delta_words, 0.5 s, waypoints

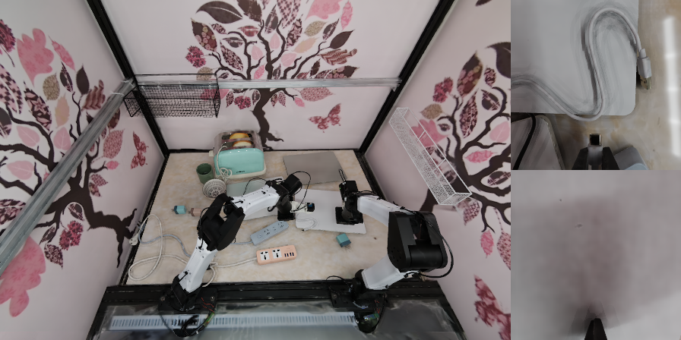R 397 847 414, 22 96 17, 97 -20 -15, 0. L 151 828 426, 38 93 3, -9 8 -99, 9. Camera 877, 0 77 64, 100 1 0

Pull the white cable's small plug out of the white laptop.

R left 1 up 35 away 3 tipaway 0 L left 17 down 19 near 72 tipaway 0 close 4
